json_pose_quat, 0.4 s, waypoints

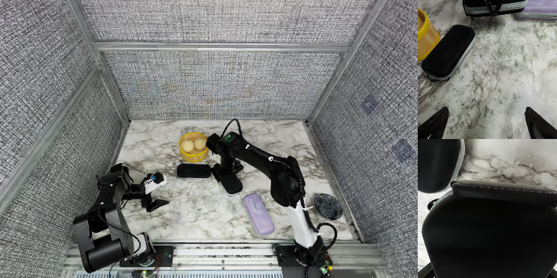R 308 -19 80, -5 -4 -100, 47 -88 1, 84. L 221 256 105, 26 -74 -62, -94 -34 1, 91. Camera -121 68 877, 64 -1 -77, 0 -100 0
{"right": {"position": [0.308, -0.019, 0.080], "rotation": [0.013, 0.970, 0.242, -0.029], "gripper": 0.084}, "left": {"position": [0.221, 0.256, 0.105], "rotation": [0.253, 0.738, -0.516, 0.354], "gripper": 0.091}}

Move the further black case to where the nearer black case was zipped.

{"right": {"position": [0.253, 0.033, 0.107], "rotation": [0.001, 0.861, 0.509, -0.002], "gripper": 0.056}, "left": {"rotation": [0.253, 0.739, -0.516, 0.353], "gripper": 0.092}}
